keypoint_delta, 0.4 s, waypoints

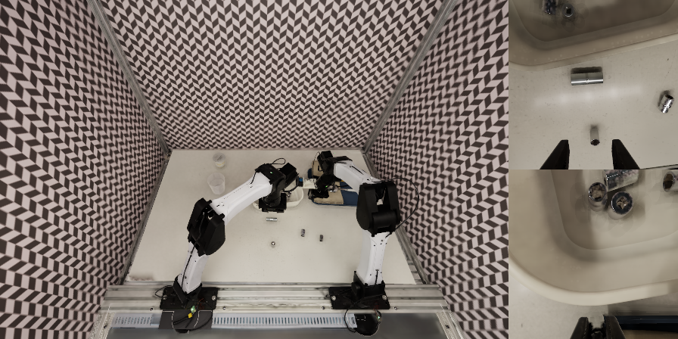R 249 836 513, -31 95 0, 6 2 100, 11. L 61 756 396, 6 100 5, 99 -5 -9, 32. Camera 882, -1 78 63, 100 2 0

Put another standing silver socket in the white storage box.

R415416519529507550543503524 L511562414489505471477498506
